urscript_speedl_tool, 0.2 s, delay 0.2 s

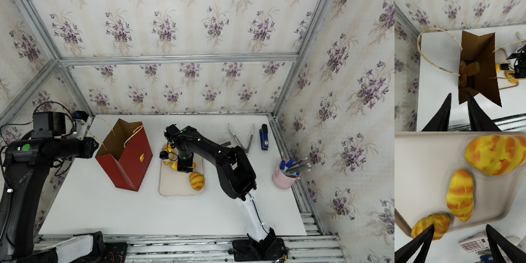R -53 786 491, 1 98 19, 4 -19 98, 89. L -378 552 416, 8 76 64, 99 0 -12, 25. Camera 862, 0 75 66, 100 0 0

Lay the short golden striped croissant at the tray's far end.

speedl(in_tool([-0.047, -0.033, -0.018, 0.01, -0.27, 1.37]), a=5) # right
rq_move(13) # right
speedl(in_tool([0.000, 0.000, 0.000, 0.00, 0.00, 0.00]), a=5) # left
rq_move(189) # left
